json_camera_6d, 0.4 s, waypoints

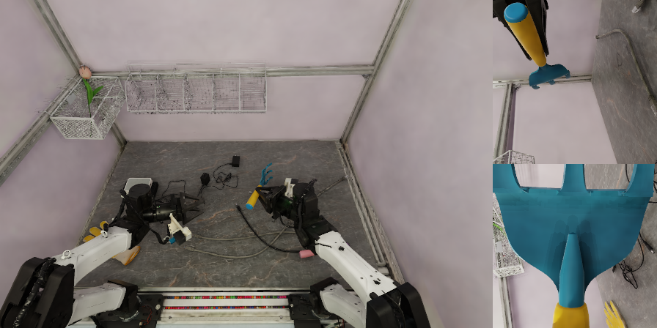R 44 95 781, -71 -33 63, 14 80 58, 20. L -156 141 773, 95 -10 31, -17 66 73, 59. Camera 878, -1 -64 -77
{"right": {"position": [0.044, 0.095, 0.781], "rotation": [0.693, -0.499, 0.521, 0.144, 0.803, 0.578], "gripper": 0.020}, "left": {"position": [-0.156, 0.141, 0.773], "rotation": [0.274, 0.742, -0.612, -0.168, 0.664, 0.729], "gripper": 0.059}}

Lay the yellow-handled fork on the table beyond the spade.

{"right": {"position": [0.155, 0.133, 0.818], "rotation": [0.934, -0.265, 0.239, 0.255, 0.964, 0.072], "gripper": 0.000}, "left": {"position": [-0.160, 0.142, 0.779], "rotation": [0.308, 0.724, -0.617, -0.162, 0.679, 0.716], "gripper": 0.060}}
